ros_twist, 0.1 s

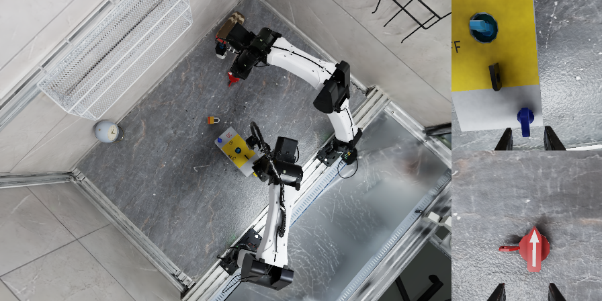R 518 -218 95, 25 12 -96, 28 -96 -5, 37. L 204 -7 137, 22 2 -98, -16 -99 -5, 28. Camera 289 91 928, 5 -5 -100, -73 -68 0

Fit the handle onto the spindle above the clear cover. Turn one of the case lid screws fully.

right_twist: {linear: {x: 0.001, y: -0.003, z: 0.007}, angular: {x: -0.01, y: -0.03, z: 0.02}}
right_gripper: {position: 0.036}
left_twist: {linear: {x: -0.004, y: 0.011, z: -0.017}, angular: {x: 0.05, y: 0.04, z: 0.03}}
left_gripper: {position: 0.028}
